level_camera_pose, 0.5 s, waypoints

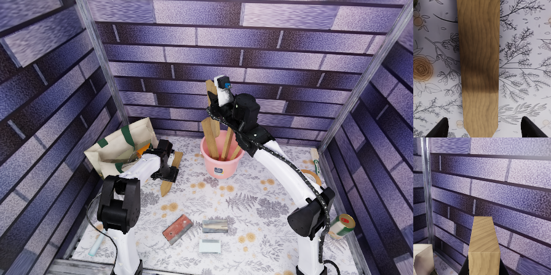R 24 395 616, -47 -11 87, 88 -11 46, 18. L -188 819 535, 0 96 27, 98 5 -20, 72. Camera 885, 0 71 70, 100 -1 0
R506599404453489587588489546018 L453705384500596527598505480072

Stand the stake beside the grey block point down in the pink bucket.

R506612400453481586588488545000 L452707384499597524598506480071
